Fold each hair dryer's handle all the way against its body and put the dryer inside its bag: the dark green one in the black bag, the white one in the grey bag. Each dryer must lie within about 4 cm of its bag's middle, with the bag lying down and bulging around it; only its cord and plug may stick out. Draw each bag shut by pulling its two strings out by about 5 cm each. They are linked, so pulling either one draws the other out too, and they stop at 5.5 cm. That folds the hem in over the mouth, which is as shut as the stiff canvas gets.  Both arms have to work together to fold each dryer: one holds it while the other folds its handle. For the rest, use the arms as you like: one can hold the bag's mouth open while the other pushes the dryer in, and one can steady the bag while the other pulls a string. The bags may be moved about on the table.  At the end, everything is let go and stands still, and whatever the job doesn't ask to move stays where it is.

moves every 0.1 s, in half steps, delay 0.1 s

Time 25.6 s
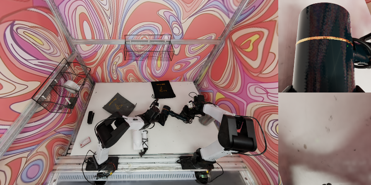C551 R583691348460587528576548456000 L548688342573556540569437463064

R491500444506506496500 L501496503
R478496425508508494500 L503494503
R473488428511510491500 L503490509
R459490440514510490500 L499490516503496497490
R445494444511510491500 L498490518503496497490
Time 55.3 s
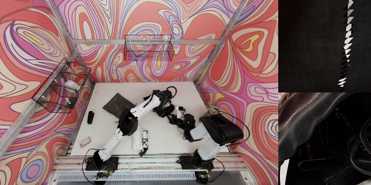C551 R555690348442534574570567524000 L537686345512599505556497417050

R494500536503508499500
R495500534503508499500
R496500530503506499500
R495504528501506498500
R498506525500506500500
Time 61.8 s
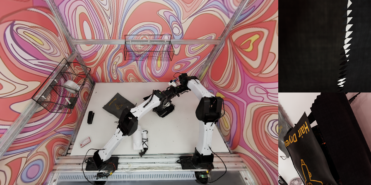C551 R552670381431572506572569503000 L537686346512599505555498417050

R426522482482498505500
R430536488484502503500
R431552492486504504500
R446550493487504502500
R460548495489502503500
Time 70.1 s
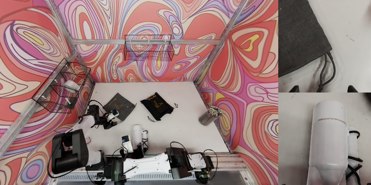C551 R489679288516568571593466511083 L451691334556577530547500412052

R504478499
R502488501
hold
R500508500
R501508498
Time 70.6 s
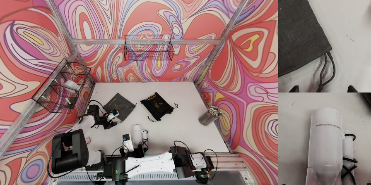C551 R489674289514569571595470510083 L451691334556577530547500412052

R501508498
R501508498
R501508498
R501508498
R501508498
R501508498
R501508498
R499506497
R499504497
hold
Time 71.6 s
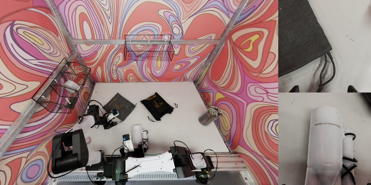C551 R490675289515569571595469511083 L451691334556577530548500412052

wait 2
R503528516500502500500 L503508503506502489500
R509552530500504500500 L507514504512504477500
R513568544 L513522506518506464500
R505566548501506504500 L515524511523506457500
R497550541501502509500 L520524517528506452500
R491538533501500511500 L520520521535506452500
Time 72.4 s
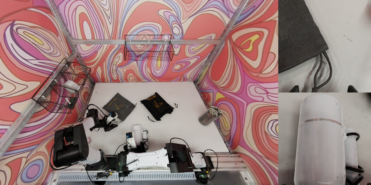C551 R494687295521569569593465507083 L452696332567567533548495412052

R492530525501498509500 L517514525533506458500
R491518520503498509500 L515508524532504466500
R491508516504498508500 L511508518523504480500
R493502515504498508500 L507512511514502488500
R492496512504498506500 L502512507506500494500
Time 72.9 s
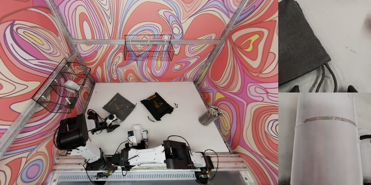C551 R495694299519570569594467508083 L455700336580545540545500411052

R494492511504498506500 L501512503
R494490506503500505500 L500510500
R496490507 L499512497
R496490505 L499512497
R496490505 L499512497
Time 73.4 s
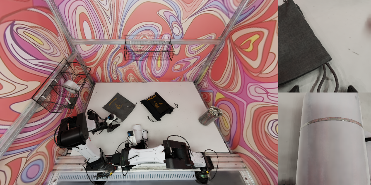C551 R494695299518570569594467509083 L456700336580543541545501411052

R496490505 L499510497
R496490505 L497510497
R499490504501500504467 L497510497495500503460
R499492502501500503467 L497510497495500503460
R498494499501500503482 L497510497495500503468
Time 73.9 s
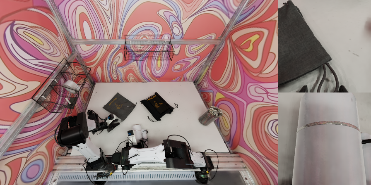C551 R494694300518570569594468508066 L456700337582541541545501411028

R498494499502500501487 L497510495494498504478
R498494499502500501486 L497510495494498504478
R498494499502500501486 L499510496494498504478
R500464500499496502490 L502490482484498511490
R499436502497492501490 L505472466470498520490
R506432506489478501490 L508464444460496527490
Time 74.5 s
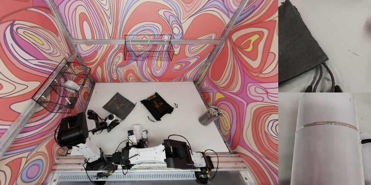C551 R494694300517571569595469508065 L456699336580544541545500411023

R512436514484464499490 L512460432455496527490
R519458519484454497490 L514462427455496523490
R512480521484446497490 L517464423453496520490
R501496515488442498490 L516462425453494520490
R490498511491438503490 L517460428455494521490
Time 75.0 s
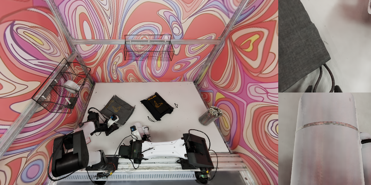C551 R500686302504578562591471530065 L457694323568568527548486414022

R482490509498436508490 L517460430455492521490
R479484512502436513490 L516460434456492519490
R470480509504452514490 L511468455468492513490
R467476510509452518490 L512470470468492513490
R467476510513450519490 L515468480468494515490
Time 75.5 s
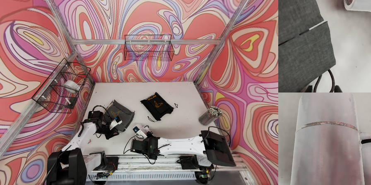C551 R505687302487582555576472559065 L459690310556582509553472420022

R478476510517444520490 L518468485464496520490
R477470511520444521490 L517470487462494521490
R461472515523446526490 L513476492473492512490
R449478515523450526490 L509480492484492505490
R443476515518462527490 L506484494494492500490
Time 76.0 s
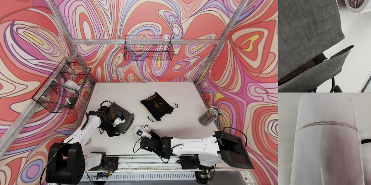C551 R510689303470580552555470578065 L461687308545589491558463427022

R437472513515472526490 L508486496
R435470512512482527490 L506486500
R439474514508486526490 L506486500
R445482514507490523490 L506486502
R449488513506492521490 L505488504
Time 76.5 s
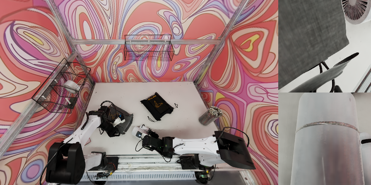C551 R507690304460576551546469583065 L461686306544589489561461431022

R455490510506494519490 L506488506506502496490
R457486509506494519490 L508490509506502496490
R459482510506496519490 L506494508506502496490
R459480510505496518490 L506496506
R459480510505496518490 L504498506
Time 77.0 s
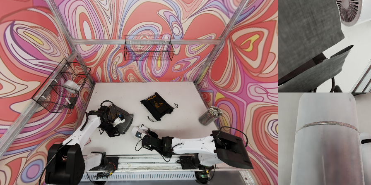C551 R506691304459576551545469583065 L461685306544589489561462431022

R460480508505496518490 L504498506
R461480508505496518490 L504498506
R466476508505498518490 L503500505
R470476507503498516490 L503500505
R477480505503500511490
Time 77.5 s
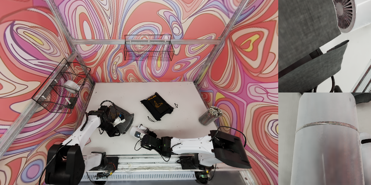C551 R504691305456574551545469584065 L461685307545589490560461430022

R484486503501500509490
R491490503
R493492502
R496494501
R498496499
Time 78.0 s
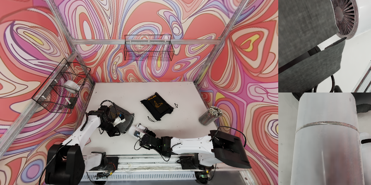C551 R502690305453572551546471584065 L461685307546588490559462429022

hold
hold
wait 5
R500506500 L514500490
R500510500 L528500480
R500510500 L539500471
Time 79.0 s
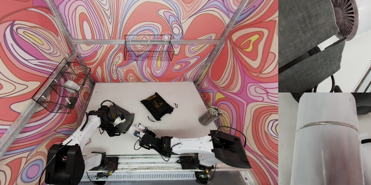C551 R501689305452571551546471584065 L462685307546588490559462429022

R500510500 L543502466
R500508500 L539506464496492501490
R502508501 L533508469496490501490
R503506499 L525508475496490501490
R503506499 L514508483496490501490
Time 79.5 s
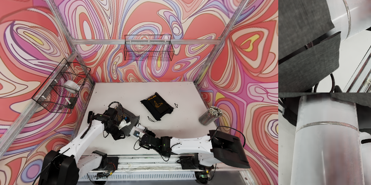C551 R501690305452571551546471584065 L471684302545589490557463427022

R504506499 L511508487496492501490
R505508497 L511508487497494501490
R507506498 L512508483
R507506498 L512508483
R505506497 L509508484497494501490
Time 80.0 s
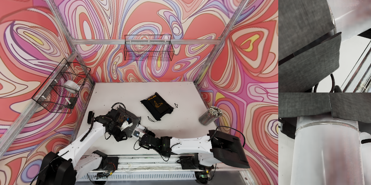C551 R501690306452571551546471584065 L474684300546588490558462428022

R504504499 L509508484497494501490
L504508489499494502490
L499510491
L496510494
L494510494
